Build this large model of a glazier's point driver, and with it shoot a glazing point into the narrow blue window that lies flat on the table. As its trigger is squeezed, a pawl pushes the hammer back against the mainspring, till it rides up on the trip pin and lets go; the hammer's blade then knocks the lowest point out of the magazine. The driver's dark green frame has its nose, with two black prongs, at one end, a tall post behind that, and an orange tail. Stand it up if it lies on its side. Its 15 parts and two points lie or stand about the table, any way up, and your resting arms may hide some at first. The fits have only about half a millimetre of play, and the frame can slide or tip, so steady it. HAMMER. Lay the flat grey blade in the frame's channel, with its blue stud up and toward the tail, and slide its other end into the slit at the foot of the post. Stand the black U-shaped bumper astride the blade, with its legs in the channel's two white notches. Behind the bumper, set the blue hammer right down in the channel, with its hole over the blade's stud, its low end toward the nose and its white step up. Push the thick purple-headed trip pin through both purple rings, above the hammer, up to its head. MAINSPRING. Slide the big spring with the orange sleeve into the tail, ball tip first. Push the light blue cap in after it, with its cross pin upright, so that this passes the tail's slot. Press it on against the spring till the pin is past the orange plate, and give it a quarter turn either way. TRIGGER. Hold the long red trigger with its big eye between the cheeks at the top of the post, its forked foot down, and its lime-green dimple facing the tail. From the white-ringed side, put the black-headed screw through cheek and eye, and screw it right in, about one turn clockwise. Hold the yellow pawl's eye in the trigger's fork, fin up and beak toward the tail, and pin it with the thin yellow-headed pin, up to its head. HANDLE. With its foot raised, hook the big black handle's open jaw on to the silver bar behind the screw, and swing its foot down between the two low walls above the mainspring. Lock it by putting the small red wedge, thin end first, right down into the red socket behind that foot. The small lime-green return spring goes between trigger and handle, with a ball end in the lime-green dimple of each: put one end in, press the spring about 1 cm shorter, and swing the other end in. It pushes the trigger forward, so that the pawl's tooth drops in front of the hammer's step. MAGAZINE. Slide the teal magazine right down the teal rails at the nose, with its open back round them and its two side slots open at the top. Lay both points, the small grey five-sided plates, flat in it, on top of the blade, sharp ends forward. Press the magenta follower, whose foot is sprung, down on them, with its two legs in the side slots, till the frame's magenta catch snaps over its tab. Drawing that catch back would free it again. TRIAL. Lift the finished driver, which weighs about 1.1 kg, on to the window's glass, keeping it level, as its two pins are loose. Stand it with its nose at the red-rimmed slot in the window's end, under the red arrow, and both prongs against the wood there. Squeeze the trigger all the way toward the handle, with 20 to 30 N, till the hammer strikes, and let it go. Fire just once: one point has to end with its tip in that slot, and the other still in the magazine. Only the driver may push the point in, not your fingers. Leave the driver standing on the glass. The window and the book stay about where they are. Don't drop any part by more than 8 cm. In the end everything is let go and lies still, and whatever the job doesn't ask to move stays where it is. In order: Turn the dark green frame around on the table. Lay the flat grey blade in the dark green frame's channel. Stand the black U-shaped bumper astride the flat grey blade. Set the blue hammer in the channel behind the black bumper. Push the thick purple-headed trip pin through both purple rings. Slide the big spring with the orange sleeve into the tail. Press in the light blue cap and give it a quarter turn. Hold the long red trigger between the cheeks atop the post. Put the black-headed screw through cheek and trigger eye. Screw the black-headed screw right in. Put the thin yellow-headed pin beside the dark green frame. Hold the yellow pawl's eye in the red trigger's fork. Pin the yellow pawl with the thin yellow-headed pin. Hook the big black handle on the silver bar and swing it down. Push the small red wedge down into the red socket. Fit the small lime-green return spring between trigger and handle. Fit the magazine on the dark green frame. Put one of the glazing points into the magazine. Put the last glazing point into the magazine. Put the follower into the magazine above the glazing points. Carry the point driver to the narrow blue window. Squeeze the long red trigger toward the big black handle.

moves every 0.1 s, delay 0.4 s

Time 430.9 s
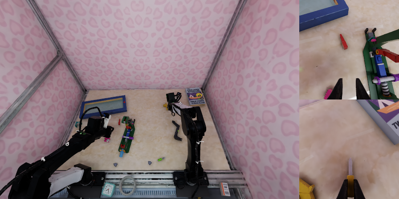C550 R554713409532573560590497456010 L436698349527576558595487473022

R468481480506480502491
R466483478506479502491
R464484477506478502491
R468485477506480502491
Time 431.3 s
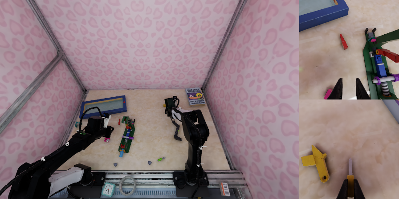C550 R546713399520574564596497474010 L436698349527576558595487473022

R466485476506480502491
R465484475506479502491
R467486476505480502491
R465487474505480503491
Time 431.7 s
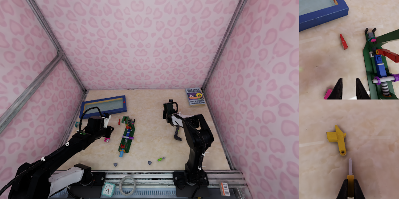C550 R538713390506574567600497493010 L436698349527576558595487473022

R464488474505480503491
R463490471504480503491
R461490470504480503491
R461491470505481503491
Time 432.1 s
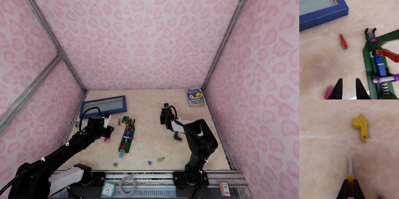C550 R529712381493573568599498512010 L436698349527576558595487473022

R461492469505481503491
R472491479504486503491
R472490480504486503491
R470490477504485503491
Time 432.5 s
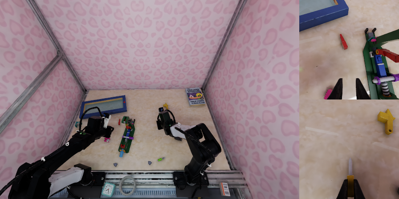C550 R519712371480573565595498531010 L436698349527576558595487473022

R468492472504484503491
R472493476503486503491
R477494481503488503491
R480495485503490503491
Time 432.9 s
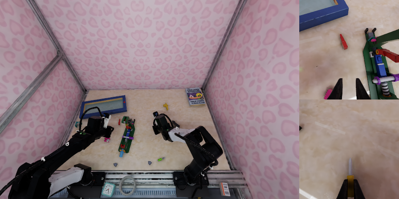C550 R511712364471572563590498544010 L436698349527576558595487473022

R481496484503491503491
R481496485503491503491
R484496488503493503491
R487496491503494503491
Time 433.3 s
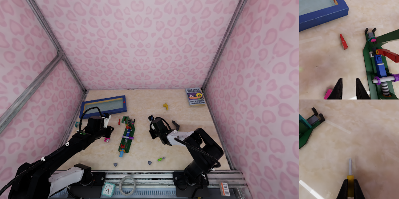C550 R504713357463572558584498555010 L436698349527576558595487473022

R489496492502495503491
R492499493502496503491
R493502494501496503491
R493505494501496503491
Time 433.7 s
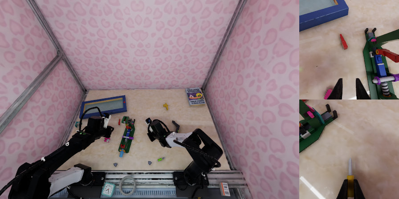C550 R500713354459572557580498560010 L436698349527576558595487473022

R493505495501497502491
R494504495501497502491
R494501496501497502491
R495500497501498502491
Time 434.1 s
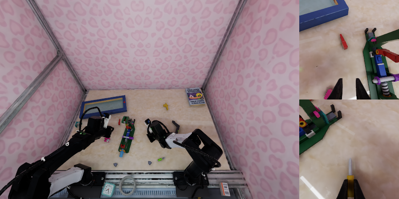C550 R499713353457571556579498562010 L436698349527576558595487473022

R495500496
R496501496
R497501496
R498501498
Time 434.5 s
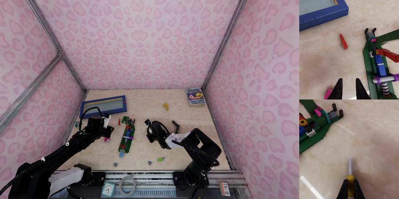C550 R498714353457570556578498562010 L436698349527576558595487473022

hold
hold
hold
hold
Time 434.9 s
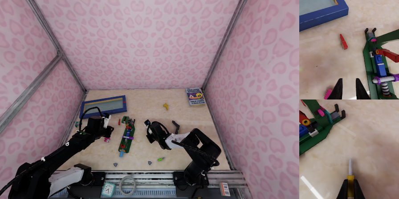C550 R498714352455570556577499563010 L436698349527576558595487473022

hold
R501502500501500500491
R501504500502501501491
R501507499502501502491
R501507500503502503491
R500503503504502503491
